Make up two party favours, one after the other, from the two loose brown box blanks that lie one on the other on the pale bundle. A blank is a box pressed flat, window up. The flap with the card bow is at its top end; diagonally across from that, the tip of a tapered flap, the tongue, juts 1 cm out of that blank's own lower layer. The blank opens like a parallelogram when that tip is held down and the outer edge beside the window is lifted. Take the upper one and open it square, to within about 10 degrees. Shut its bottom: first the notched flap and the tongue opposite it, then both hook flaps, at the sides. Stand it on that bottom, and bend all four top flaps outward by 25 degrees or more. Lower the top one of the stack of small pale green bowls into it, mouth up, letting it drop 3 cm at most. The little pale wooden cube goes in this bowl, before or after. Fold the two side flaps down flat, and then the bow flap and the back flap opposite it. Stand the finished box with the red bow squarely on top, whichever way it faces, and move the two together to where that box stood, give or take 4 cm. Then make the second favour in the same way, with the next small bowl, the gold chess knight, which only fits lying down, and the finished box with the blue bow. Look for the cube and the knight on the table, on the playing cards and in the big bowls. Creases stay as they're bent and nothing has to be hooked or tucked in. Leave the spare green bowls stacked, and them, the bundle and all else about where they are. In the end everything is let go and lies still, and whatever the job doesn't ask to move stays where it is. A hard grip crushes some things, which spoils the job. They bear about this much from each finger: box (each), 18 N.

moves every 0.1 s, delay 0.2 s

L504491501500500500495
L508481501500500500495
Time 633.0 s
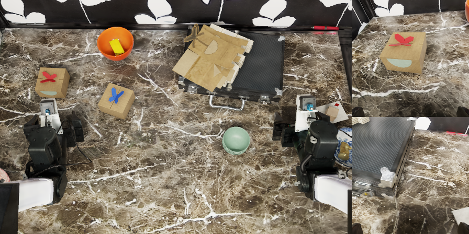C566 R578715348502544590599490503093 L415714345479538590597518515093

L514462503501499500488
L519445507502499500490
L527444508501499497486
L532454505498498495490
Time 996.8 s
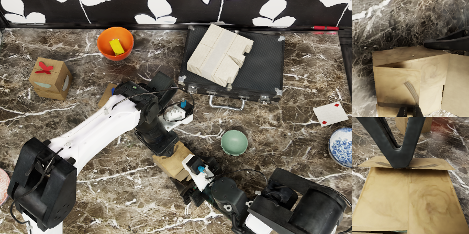C566 R501727313434536567571499571083 L493713319533592480563463431007

L501498503503498499500
L500498503503498499500
L500501502503498499500
L499502503503498499500
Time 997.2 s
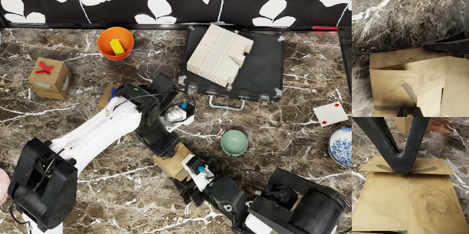C566 R501727313434536567571499571083 L493714319533592481563463432007

L499503503503498499500
L500503504503498499500
L500501504503498499500
L500500504503498500500
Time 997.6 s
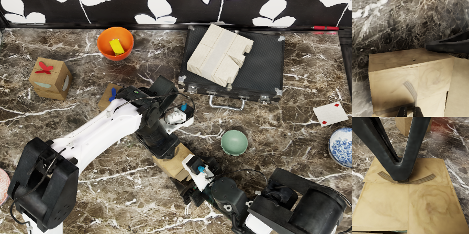C566 R501727313435536566571498571083 L493716318533592481563463432007

L501500503503498500500
L501499503503498500500
L500499504503498500500
L500499504503498500500
L500499504
L500500504
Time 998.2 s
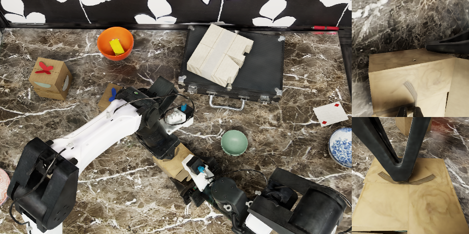C566 R501727313435536566571498571083 L493716318534592481563463432007

L500500504
L500499504
L500499504
R500499501501500500504 L500499502
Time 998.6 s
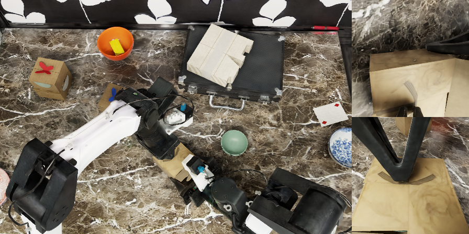C566 R501727313435536566571498571083 L493716318534592482564463432007

L500499500
R500499501501500500509
R500502500500500499507
R501503500
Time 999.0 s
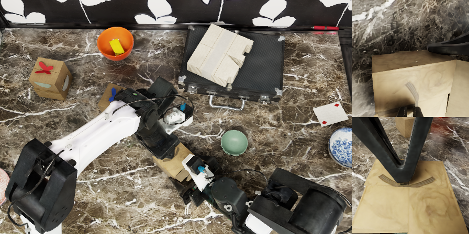C566 R501726313434535567571498571088 L493716319534592484564464432007

R501503500 L499500498
R501503500 L499500498
R501503500 L499499498
R505501495 L499499498
R510500490498500498500 L499500498
R518497482497500497500 L499500498
R523491476497500497500 L499500498
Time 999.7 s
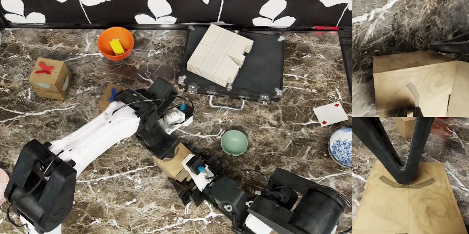C566 R501726313434535567571498571092 L493716319534593485564465432007

R520488478498500499495 L499500498
R518492483499501498495 L499500498
R515497489498502498494 L499500498
R513497491498502497494 L499500498
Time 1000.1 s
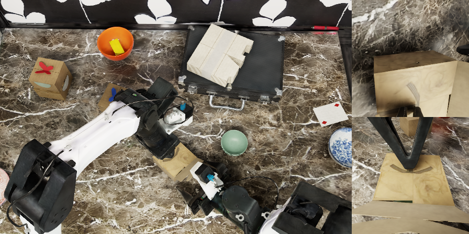C566 R506722307433536565569498572090 L493716319534593485564465432007

R509493494498502498494
R507491496498502498494
R505492497497501498494
R504493498497501497494
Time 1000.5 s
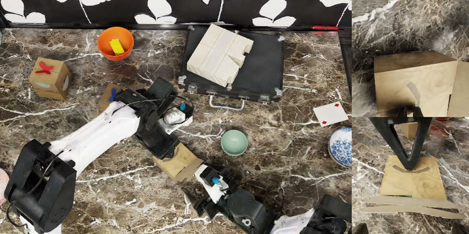C566 R508718305434536566570497572081 L493716319534593485564465432007

R496493505497501497494
R488491512497501498494
R483491517498501498494
R482492517498501499494
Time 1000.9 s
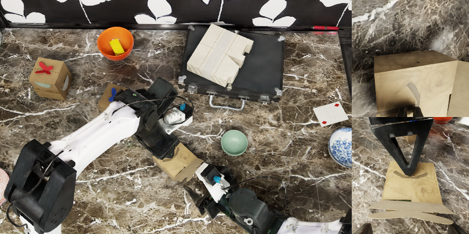C566 R508714305434537566570497572072 L493716319534593485564465432007

R483499517498501498494
R482503518498500498494
R485508515498500499494 L497494500
R487511512499500500494 L493488499
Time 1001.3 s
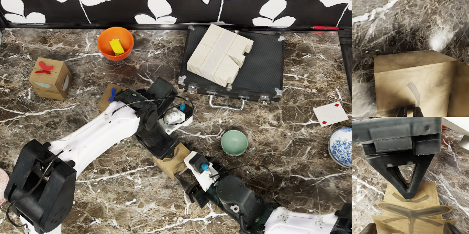C566 R502712311435537566570497571064 L493716319534593485564465432007

R492511507499500501494 L488480499
R493508506500500502494 L486474500
R494502505501500503494 L485474503
R497502504501500502494 L490480504
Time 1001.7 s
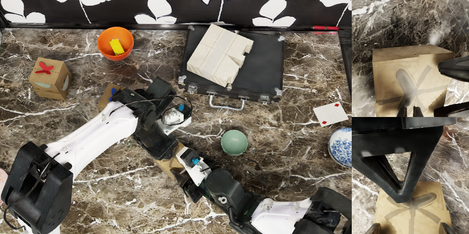C566 R499717314436541565570497571055 L491714318533593484565465432007

R499502503500500501494 L493482504
R500502503499500500494 L495484503
R501502503499501500494 L495483505
R502502503499501499494 L495482506502501498500
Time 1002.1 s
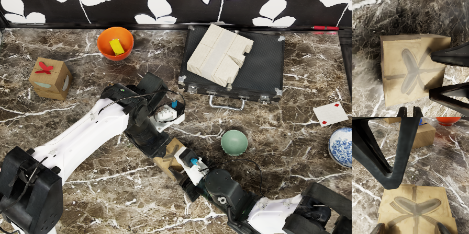C566 R497717314434538565569498572047 L488709318533593483565465433007

R502502503499501499494 L496483506502501497500
R502502503499501499494 L496483505502501497500
R501502501500501499494 L496484505
R501502500500501499494 L498485506
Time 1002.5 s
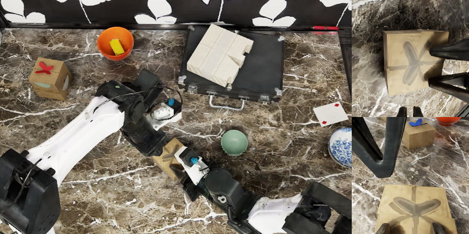C566 R497717315434538565570498572038 L486706318532593483565465432007

R501502500500501499494 L500487506501501498500
R501502500500501499494 L501490505
R501502500500501499494 L502492505
R501502500500501499494 L501494505
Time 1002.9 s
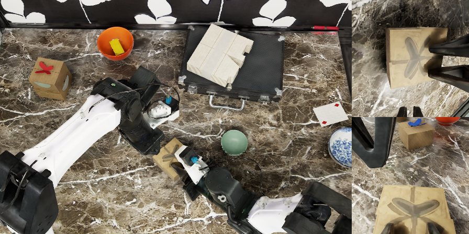C566 R497717315434538565570498572029 L485704318532593483565465432007

R501502500500501500494 L502494505
R501502500499500500494 L502495505
R501502500499500500494 L502498503
R501502500499500499495
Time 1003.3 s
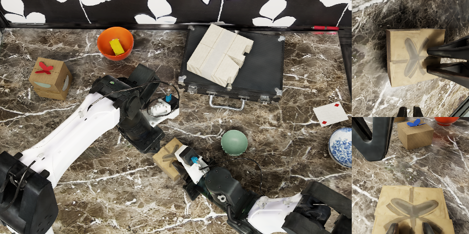C566 R497717315435538565570498571021 L485702319533593484564465432007

R501502499 L501502499
R501502499 L501502500
R501502499 L500502500
R501502499 L500502500
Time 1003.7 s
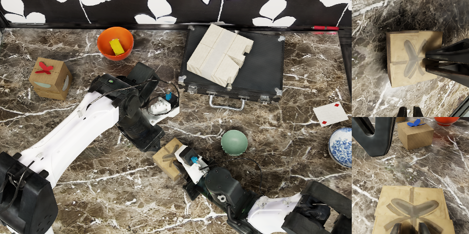C566 R497717315435538565570498571016 L485702319534593484564465431007

R501502499 L500502500
R501502499 L500502500
R501502499 L500502500
R501502499 L500502500
R501502499 L500502500
R501502499 L500502500
R501502499
hold
R501502499
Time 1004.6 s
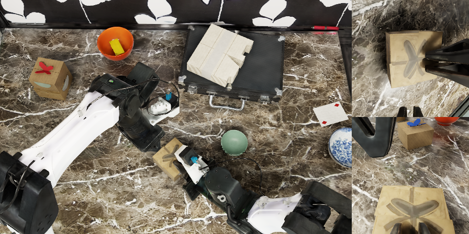C566 R497717315435538565570498571016 L485702319534593484564465432007

R501502499
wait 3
R505493494 L495500504504498499510
R509484490 L490499508507496498510
R518479481499501499507 L483498512511494498525
R523474477500502500507 L479492517516492497520
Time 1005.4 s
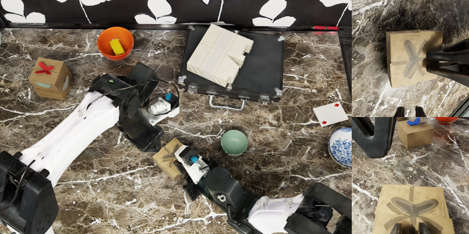C566 R498717315435540565570498571016 L484703319534593484564464432014

R519474477501503502505 L482486519518492496510
R520477476500503502508 L480485523521491496520
R523481475499504501508 L478488526522490497520
R518485482499504501500 L482491521518492498511
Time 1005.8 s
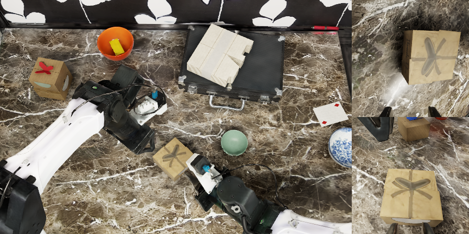C566 R506712307438544564571496571024 L478703322538592495568468434040

R518484482499505502507 L479491525521490497519
R520486480498505500507 L477490529524489497518
R515487485499504502500 L470492532527487496521
R508489494500504503500 L469490537529486496512
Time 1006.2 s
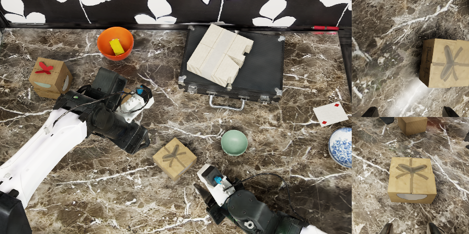C566 R513709299440548565572496569034 L472703327541590511572475435068

R502496502500504503500 L471491538530486495512
R497495502501502503500 L473491538529486496507
R494489502502501506500 L475491538529487496506
R492484503503501508500 L476489538529488496500
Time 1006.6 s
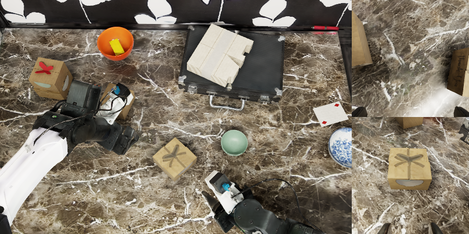C566 R517709295444551565573495568036 L462706333542584533579484441088

R492484503504501509500 L477489536529488496500
R492484503504500508500 L478487535528488496500
R493486503503500507500 L485482529523491497500
R495490502502500505500 L486479528522492497500
